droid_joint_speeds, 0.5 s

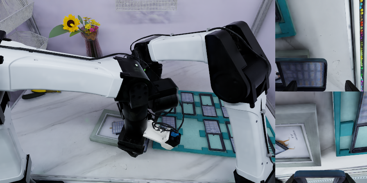R joints 42 118 94 -78 -17 55, 224 -35 81, -35 8 -93, -25 -97 1, 54. L joints -69 104 81 -67 0 35, 120 -8 96, 0 -1 -100, -97 24 0, 60. Camera -148 -32 558, 73 5 -68, 5 -100 -2

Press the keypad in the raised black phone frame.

[-0.01, -0.02, -0.04, 0.02, 0.00, -0.01, 0.58, -0.05, -0.06, 0.09, -0.15, 0.00, -0.05, 0.37]
